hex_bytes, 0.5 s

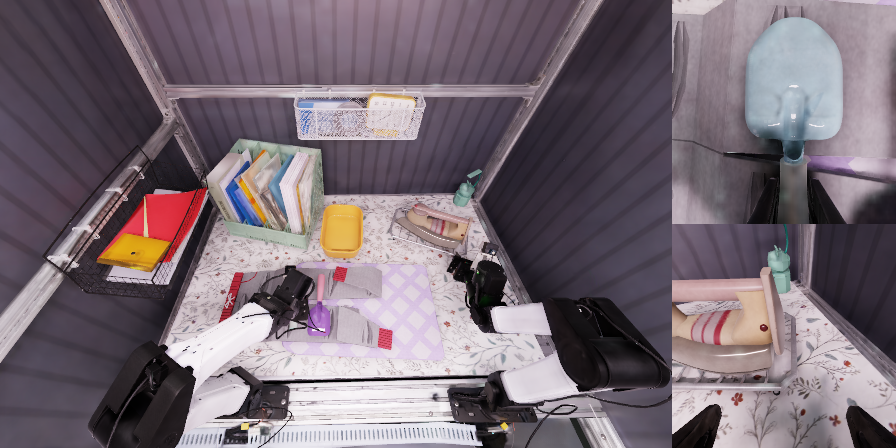R 434 705 418, 31 36 88, 94 5 -34, 87. L -131 750 284, -2 91 42, 100 1 3, 20. Camera 798, 0 78 63, 100 0 0

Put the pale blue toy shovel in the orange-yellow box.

800800800800800800000C1E9576707DF802824D39
